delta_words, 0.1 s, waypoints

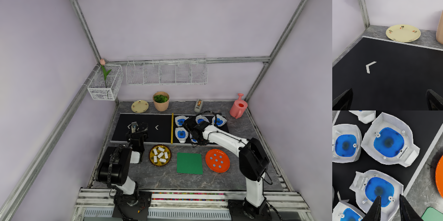R 212 791 442, 35 84 41, 43 25 -87, 25. L -228 796 497, -29 34 89, 95 6 29, 92. Camera 894, -2 76 65, 100 3 0

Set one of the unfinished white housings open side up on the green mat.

R right 2 down 14 near 12 tipnear 3 cw 3 tipright 1 close 1
